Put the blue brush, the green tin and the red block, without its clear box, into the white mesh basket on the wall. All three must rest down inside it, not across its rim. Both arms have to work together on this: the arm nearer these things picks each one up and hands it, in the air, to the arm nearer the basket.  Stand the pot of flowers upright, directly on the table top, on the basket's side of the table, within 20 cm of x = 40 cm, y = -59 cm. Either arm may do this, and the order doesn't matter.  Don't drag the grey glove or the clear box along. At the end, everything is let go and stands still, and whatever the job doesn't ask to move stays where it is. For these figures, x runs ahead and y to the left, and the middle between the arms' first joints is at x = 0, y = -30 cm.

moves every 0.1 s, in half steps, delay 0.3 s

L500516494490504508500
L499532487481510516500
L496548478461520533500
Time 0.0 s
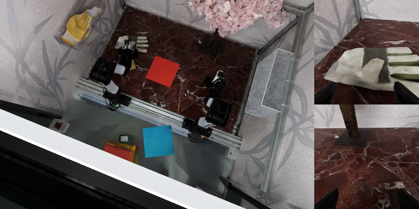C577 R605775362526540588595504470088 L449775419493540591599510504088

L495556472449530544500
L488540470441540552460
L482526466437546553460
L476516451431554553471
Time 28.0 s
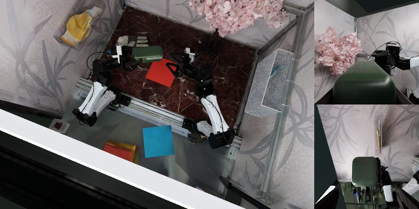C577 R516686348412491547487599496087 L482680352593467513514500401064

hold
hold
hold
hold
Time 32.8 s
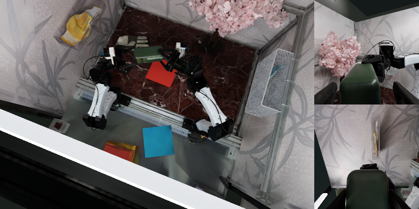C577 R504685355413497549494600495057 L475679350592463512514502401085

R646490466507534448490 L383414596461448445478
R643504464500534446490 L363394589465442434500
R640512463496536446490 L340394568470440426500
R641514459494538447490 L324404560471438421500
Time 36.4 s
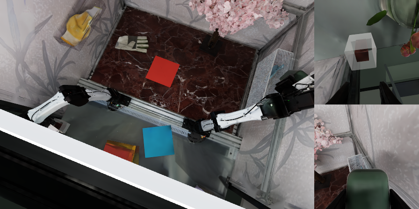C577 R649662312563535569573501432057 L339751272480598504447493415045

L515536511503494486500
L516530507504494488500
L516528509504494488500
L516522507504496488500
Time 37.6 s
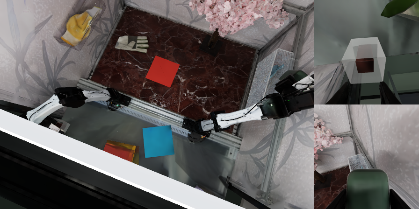C577 R649663312563536569574501432057 L337762274490599505449499414045

hold
hold
hold
hold
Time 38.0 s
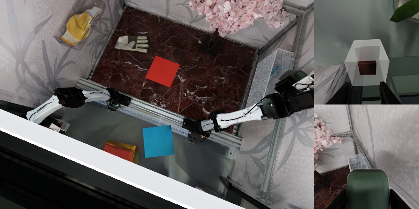C577 R649663312563536569574501432057 L338763275493600506450502414045

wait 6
R499510496496500501490 L484498493497500510500
R496522495493500505490 L471496488495500519500
R498544490486500512490 L470498488493500526500
R500562483479500517490 L473496491491500532500
R504578479473500524490 L481492495492500529500
R513592478470502527490 L483488494493500526500
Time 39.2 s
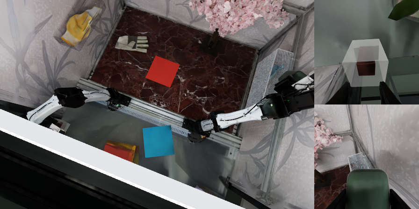C577 R649664312562537569574502432057 L338764274492599506450501414045

R522600478469502530490 L481496490494500522500
R523602478468502528490 L484506491496500517500
R520604475468502528490 L485510489497500514500
R518608476469504530490 L485506489497500514500
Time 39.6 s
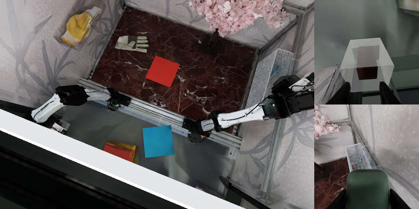C577 R649672310559548565574500433057 L337768275485599504450496414045

R512582480477502524490 L485498489497500514500
R508572482478502522490 L487500490496500512500
R506564483481502518490 L487498490496500512500
R504570483480502521490 L490500491498500512500
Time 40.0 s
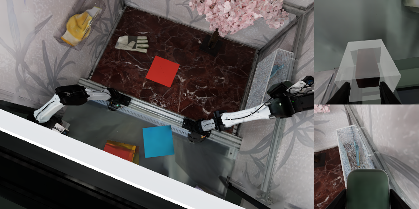C577 R652685307553562558574499433057 L337772276483598504450495414045

R502558484483502517490 L490494491498500512500
R499544487486502514490 L493494492499500509495
R498540490488500513490 L495496493499500509495
R498542490488500513490 L496496495499500507500
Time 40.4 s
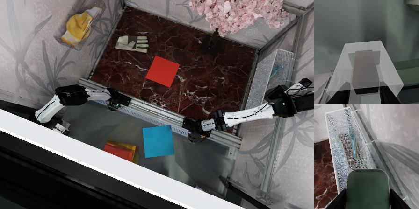C577 R653693305549570553574500432057 L336774275482598503450494414045

R496540491488500513490 L496498495499500507500
R497538493490500513490 L493494494499500509500
R495532493490500513490 L495496493499500507500
R496530495492500512490 L496496495500500506500
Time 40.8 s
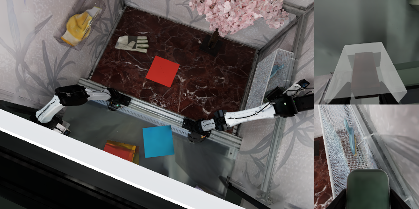C577 R653697305546573550574500432057 L337775275482598503450494414040

R494530496492500512490 L499498496
R494530496492500512490 L499496496
R496526495493500509490 L499496496
R496520495495500509490 L496492495500500506500
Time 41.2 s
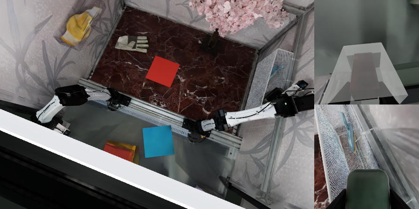C577 R653699304545575549573501432057 L336776275482598503450493414040

R496516495494500507490 L496492495500500506500
R495514498494500507490 L496492495500500506460
R495514498494500507490 L496492495500500506460
R496512495496500506490 L497492497500500504465
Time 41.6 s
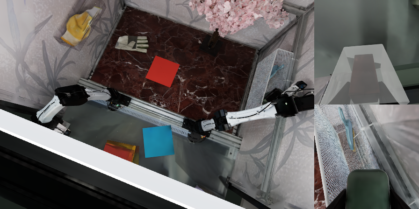C577 R653701304543577548573501432057 L337777275482598504450494414040

R497512497496500506490 L497492497498500505465
R497510499 L497492497497500503465
R498508501 L497492497
R498504501 L497494497
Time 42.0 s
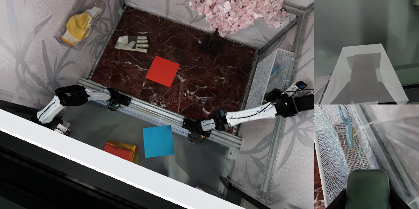C577 R653702303543577547573501432057 L337776275481598504450494413037

L497496499
R497496503 L497496499
R497494503 L499496498
R499496503
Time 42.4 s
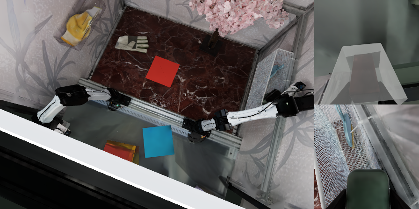C577 R653703303541579545573502431057 L337776275480598504451493413037

R499496503
R497498503
hold
hold
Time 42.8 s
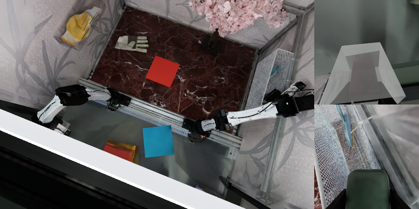C577 R653703303541579545573502431057 L336776275479598503451493413037

R498500501500500500514 L503496503501500497490
R498498501500500500509 L509494505503500497490
R498498501502500499508 L512478508504500494490
L514462509505500491490
R498500501 L514438509504500494490
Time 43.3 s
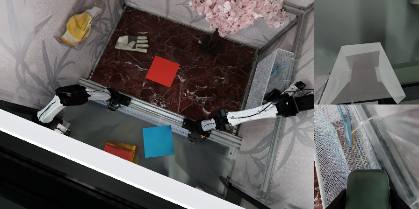C577 R653703303541579546573501432061 L337776275479598504451493413037

R498500501503500501500 L518424512506500493490
R496484506508500499500 L524412516505500491490
R494470511514500497500 L526406517506500489490
R491440514522502489500 L524402518507504491490
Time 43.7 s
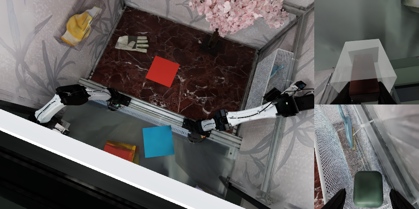C577 R653702304542578546573501432066 L337771275481598504451494413036

R490420517526502485500 L521402520505508491490
R476418527532504489500 L522416522503522497490
R464424538535504497500 L520436524503536501490
R438458555538500515500 L541472544500556500490
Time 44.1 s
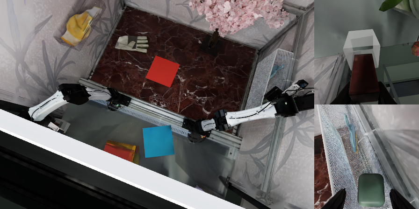C577 R653697305544574551574502433066 L337752275478598503450491414036

R417476574541494527500 L559482561496570506490
R398498584540490540500 L581490590491582510490
R390510587540488546500 L585490606487590516490
R388516586538486552500 L576500625483598522490
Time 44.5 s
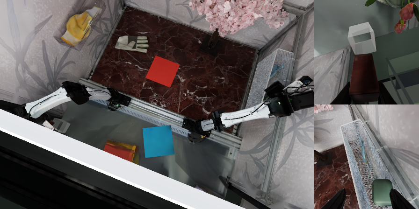C577 R646686311546563562574511434066 L340740278476597504436487424036

R387518584537486554500 L566512637483604526490
R386514580535482555500 L558524651482606531490
R385512578533480556500 L554528653484606535490
R383510575529478557500 L553530649486604540490
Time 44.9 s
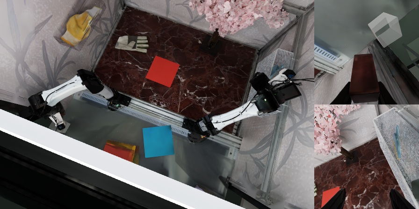C577 R626688325526559577574539445066 L358737295472596509412479457036

R381508573528474560500 L549530644489602543490
R378508568524472561500 L546532637493600548490
R376506562523468562500 L543530634497600551490
R371502556518464562500 L538522627501598556490
